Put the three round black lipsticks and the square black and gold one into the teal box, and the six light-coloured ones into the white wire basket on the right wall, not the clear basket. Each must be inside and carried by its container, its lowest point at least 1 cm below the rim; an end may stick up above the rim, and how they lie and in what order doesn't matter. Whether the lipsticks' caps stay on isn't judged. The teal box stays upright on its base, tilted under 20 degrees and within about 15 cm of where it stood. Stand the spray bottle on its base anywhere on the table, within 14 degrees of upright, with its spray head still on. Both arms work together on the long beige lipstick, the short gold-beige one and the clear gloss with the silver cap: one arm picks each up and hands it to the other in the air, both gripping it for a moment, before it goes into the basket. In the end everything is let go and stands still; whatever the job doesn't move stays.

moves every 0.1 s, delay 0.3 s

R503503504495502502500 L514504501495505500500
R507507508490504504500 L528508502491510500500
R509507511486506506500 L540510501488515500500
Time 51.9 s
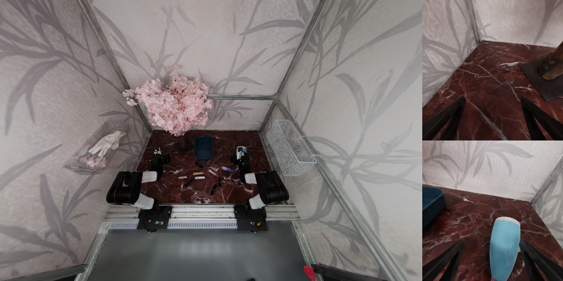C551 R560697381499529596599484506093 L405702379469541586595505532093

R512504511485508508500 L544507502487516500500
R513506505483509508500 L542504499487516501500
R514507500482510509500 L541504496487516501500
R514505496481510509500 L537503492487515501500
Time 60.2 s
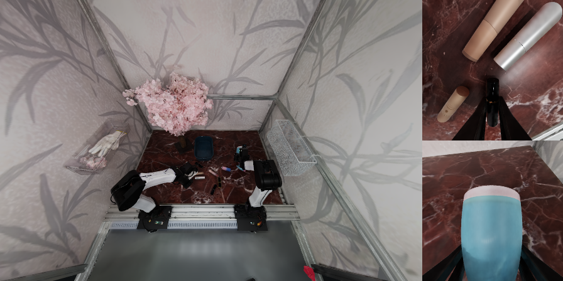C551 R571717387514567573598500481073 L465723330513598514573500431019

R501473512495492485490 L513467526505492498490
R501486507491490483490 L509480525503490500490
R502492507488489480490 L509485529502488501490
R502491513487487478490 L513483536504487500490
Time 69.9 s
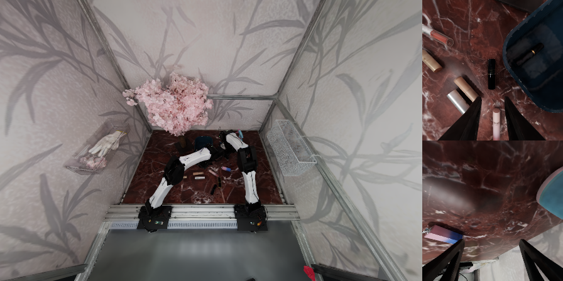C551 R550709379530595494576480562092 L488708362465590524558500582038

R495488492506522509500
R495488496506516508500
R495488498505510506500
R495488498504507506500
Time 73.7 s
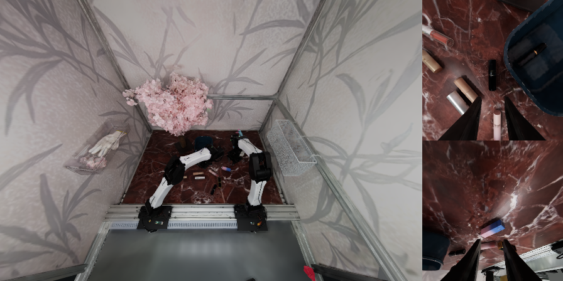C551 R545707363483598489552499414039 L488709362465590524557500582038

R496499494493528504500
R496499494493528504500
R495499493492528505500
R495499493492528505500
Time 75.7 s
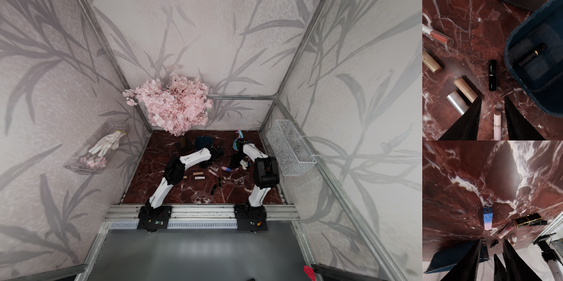C551 R542707357463592492478483404039 L488710362464590524557501582038

R500522502 L501519506
R500519502 L501521504
R500520500 L500522502
R501519499 L500521502
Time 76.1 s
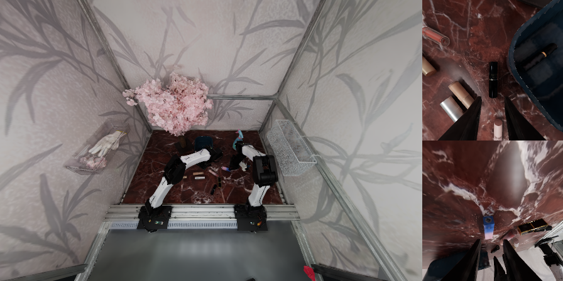C551 R542713357463592491477481404039 L487714363465591524556500583038

R501518499 L500521502
R500517499 L500521501
R500517498 L500521501
R500516498 L500520501
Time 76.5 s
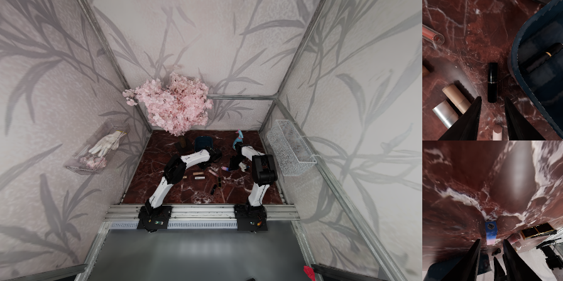C551 R543716357463592491477482404039 L486717363465591524556499583038

R500513498 L500517501
R500511498 L500515501
R500509497499497500500 L499515500
R500509497499497500500 L499514499
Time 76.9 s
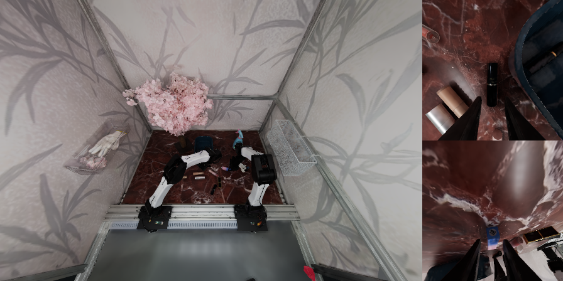C551 R543719357463592492477482404039 L486719364466591525555498583038

R500509496498497500500 L499514499
R500509496498497500500 L499512499
R500507496 L499508499
R500504497 L500503500
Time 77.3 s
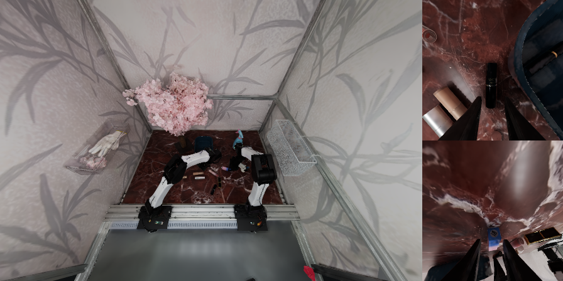C551 R543719358462592492478483404039 L486721364466591524556499583038

R500501499
hold
hold
R500500500500500500473 L501499500500500499474
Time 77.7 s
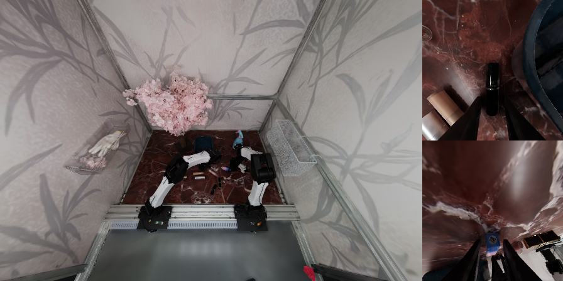C551 R543721357463592490480481404039 L486723364464591523556501583038

R500500500500501500473 L501499500500500499474
R500500500500501500485 L501499499500500500485
R500500500500501500491 L500499499500500500493
R500500500500501500492 L500499499500500500493
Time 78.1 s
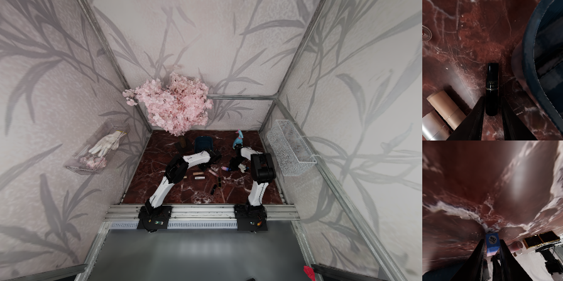C551 R543721357463592490480481404021 L486723364465591523556500583019

R500500500500500500492 L500499499500500500493
R503477500501500499490 L500477494
R505453500502500498490 L501454489501500500490
R519436499507497494490 L499432484504502500490
R532426499514495490490 L499414483508503499490
R529446495511495490490 L499427487508503499490
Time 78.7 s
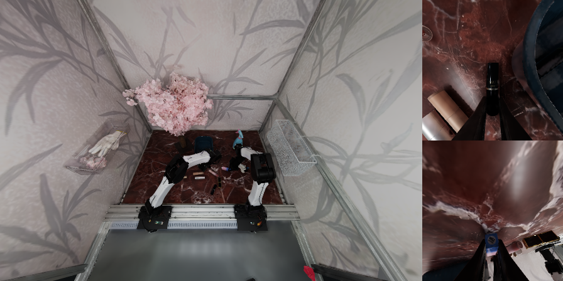C551 R543719356463592488480480404021 L484723363463590521556503583019

R529460493510492488490 L499435496509507500504
R528468497512488488490 L497446505509512502500
R531464503516484487490 L500462516507515502490
R531457508521482487490 L506470525507518500490
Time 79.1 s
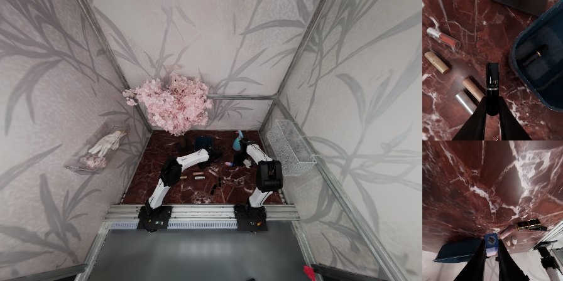C551 R550702357468595499481493402021 L486703358467590527559498580019

R529455511523480486490 L511479531507517498504
R527458511522479485490 L512486535507516498500
R527459511521479484490 L513490537507515498490
R527458512521479484490 L515495537507515498490
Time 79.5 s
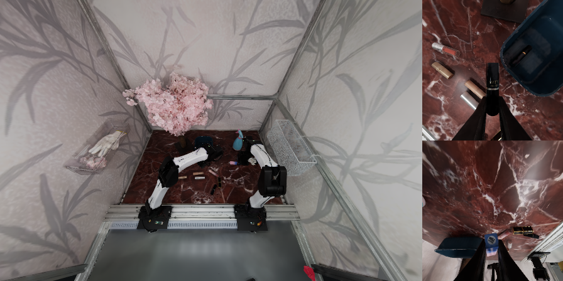C551 R557693358477597510496509400021 L487699362469589533571499571019

R527456511521480483490 L515501537507515499504
R527454509521480482490 L515505537506515500500
R527453508521480480490 L515504537507514500490
R527452507520480479490 L515502538507514499490
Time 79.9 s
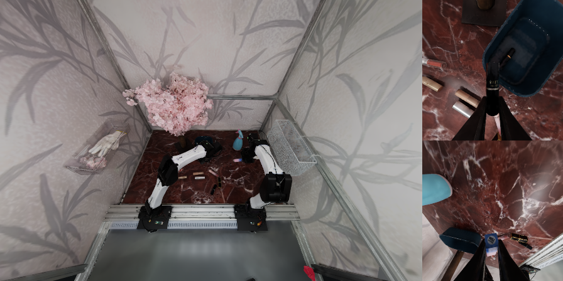C551 R564685359485596522516524404020 L489699371476589538579495561019

R527451505520481478490 L515500538508514499504
R528450504519482477490 L515498540508514499500
R528449502519483476490 L515498540509515499490
R528447501518483475490 L515498540509515499490
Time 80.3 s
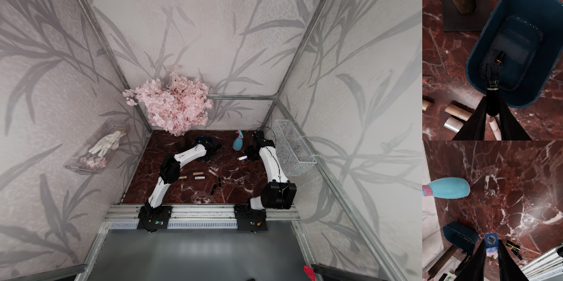C551 R570675360494594535537534414020 L491703379479588542587497550019

R528446499518484474490 L514498539509515499504
R528445497517484473490 L514499540509514500500
R528444494516485472490 L514498540509514500490
R527443492516486471490 L514496541510514499490
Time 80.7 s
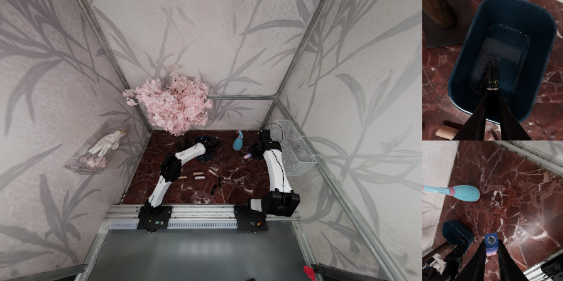C551 R577665360504589546557536426020 L492706388484587547593497538019

R526443489515487470490 L513495541510514500504
R526442487514488470490 L512495541511514500500
R526441485513489469490 L512497541512514500490
R525440484512490468490 L511498540512514500490
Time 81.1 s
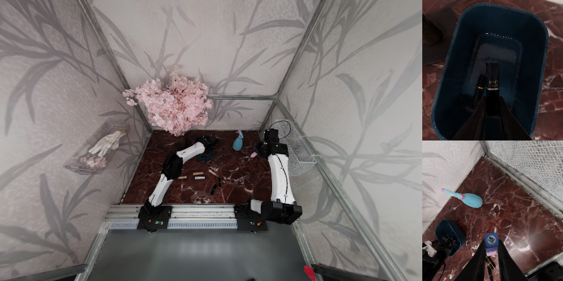C551 R584654357515581557574529440020 L493709397487585552597499526019

R524441483511490468490 L511502538511513500504
R524440483510491468490 L509509535511512501500
R525439487507490468490 L509515528509509500490
R525438490505489468490 L509517521508507500490
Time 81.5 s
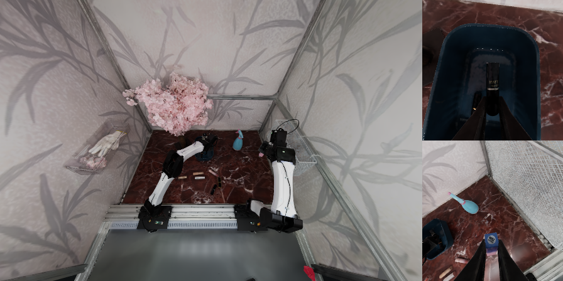C551 R590642352527571565586512451020 L494711406492581558599500513019

R526440498503487469490 L509516515507504498504
R526445505500485470490 L508514511506503497500
R524454514498483474490 L508507510506501497490
R521459518497482478490 L508500511506501496490
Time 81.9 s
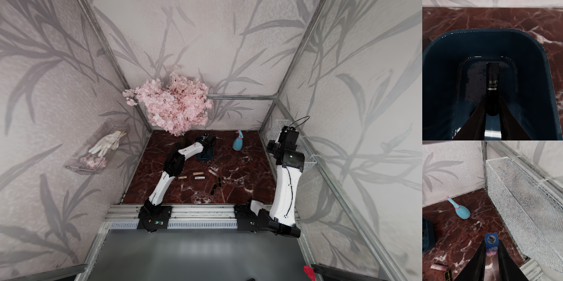C551 R598627349538560570591490459020 L494718410494579561600503506019

R519465518498483481490 L508495511506500496490
R517468516499484483490 L507494510505500497490
R516473514499484484490 L506495509505500497490
R518476513499485485490 L506495509505500497490
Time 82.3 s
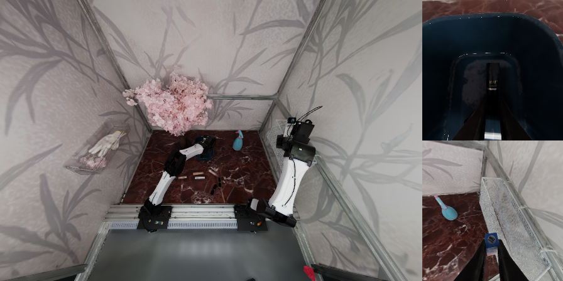C551 R608619354540558571591470472020 L494721411495579562600503505019

R519481512499486487490 L505496508504500497504
R520486511498487489490 L503497506503500498490
R519492508497489492490 L502499503502500499493
R518496506497490494490 L500499502501500500493
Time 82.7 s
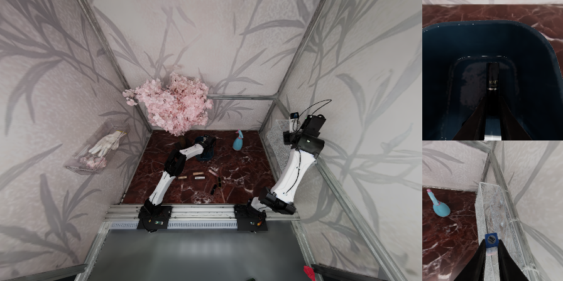C551 R616616358538559572590460485020 L495720412497577564600501505019

R515502502497492498490 L500500501500500500493
R512506500497494500490
R509508499497496502490
R508510499497497503490
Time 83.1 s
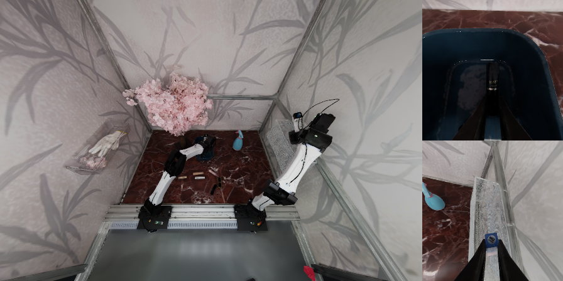C551 R624620360533564569591458495020 L496719413498576565600499504019

R509511499496499503490
R509512499496500504490
R508513499496500504490
R507512499496501503490
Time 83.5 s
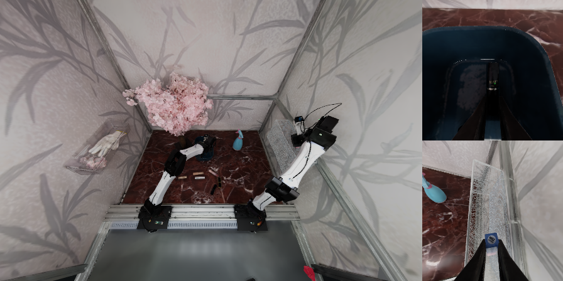C551 R628628358528572563594465499020 L496720413497576565600500504019

R505505500498500501490
R504505501498500501490
R504506502497501500490
R505505501497501500490 L500498500
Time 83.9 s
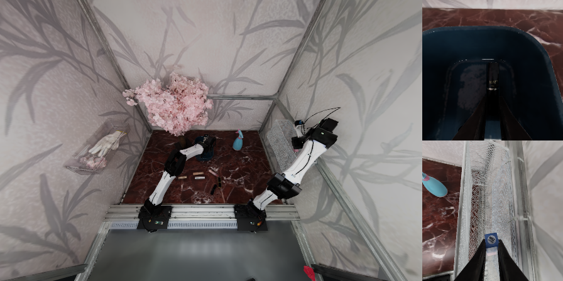C551 R630635358523579557596471501020 L496720413497576565600500504019

R505503501 L500498500
R504499501 L500498501
R503498502500501498490 L501498500
R504498502499501497490 L500498501
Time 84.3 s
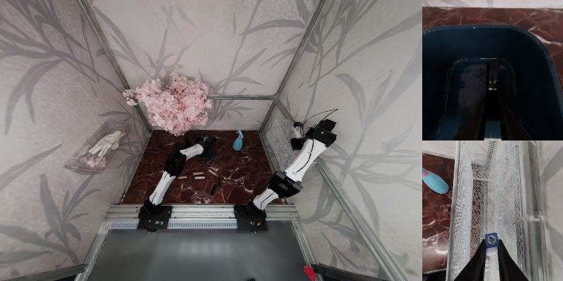C551 R631639358520583553597475501020 L495720413497576565600500504019

R504499502499501497490 L501498501
R505500502498502498490 L501498500
R504497502 L501498500
R503496503 L501498500
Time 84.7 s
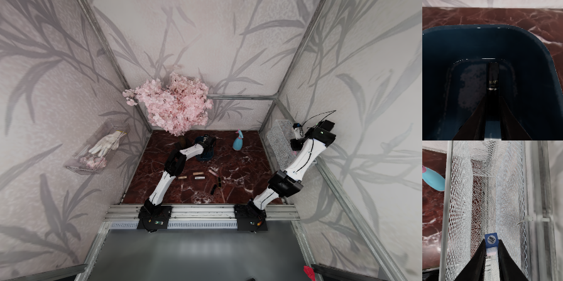C551 R632642357520584550597477501020 L495720413497576565600500505019

R502492503502501497490 L501498500
R501489503503501496490
R501489503503501496490 L501498500
R501489504503500496490 L501498500
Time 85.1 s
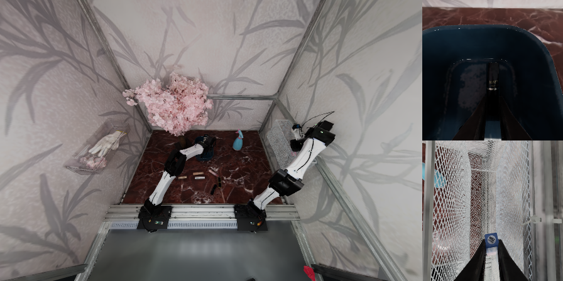C551 R632644357519586547597478501020 L495720413497576565600500505019

R501489503504500497490 L501498500
R502490502503501497490
R501494502503501498490
R501495501
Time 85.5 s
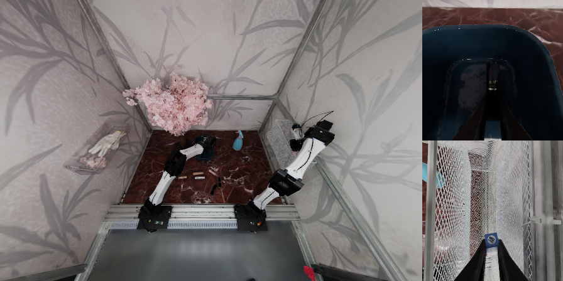C551 R632643357520586547597476501020 L495720413497576565600500505019

R500496501
R499497499
R498498498
R498499498
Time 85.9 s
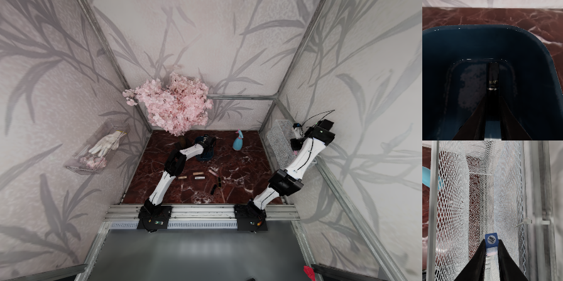C551 R633642358522584549597475500020 L495720413497576565600500505019

R498500499
hold
R500502500
hold
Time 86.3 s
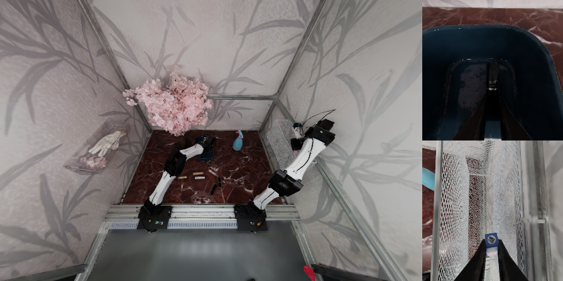C551 R632641358523584550597474500020 L495720413497576565600500505019

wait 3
R500501501499499500514 L500499500500500500514
R500501501499499500513 L500499500500500500514
R500501501499499500510 L500499500500500500510
hold
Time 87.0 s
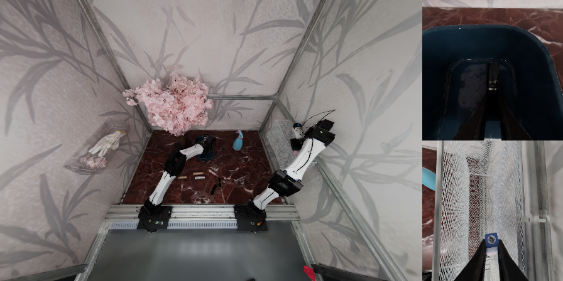C551 R632641358522584549597474500022 L495720413497576565600500505022

hold
hold
R496483498506497498500 L498478495499502501500
R492467496513495495500 L495457490497503503500
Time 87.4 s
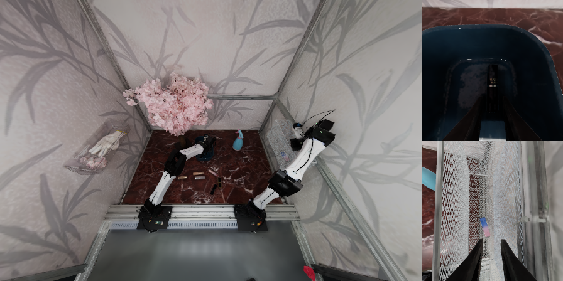C551 R632641358523584550597474500032 L495720413497576565600500505032

R482458493516492494500 L491453482495505504500
R473452489518491492500 L489456476494507505500
R470454488517491492500 L486472472492508506500
R465469493512490495500 L482492463488510508500
